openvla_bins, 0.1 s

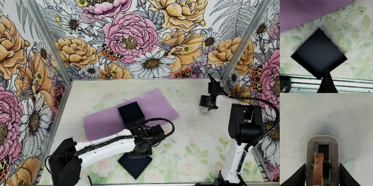R 427 66 1056, 15 15 98, 96 19 -18, 53. L -2 282 784, -2 50 87, 99 -8 7, 0. Camera 894, 0 -64 -77

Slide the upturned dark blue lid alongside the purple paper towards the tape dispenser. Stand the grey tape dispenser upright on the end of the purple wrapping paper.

128 127 128 129 128 128 33 128 128 128 128 128 128 0
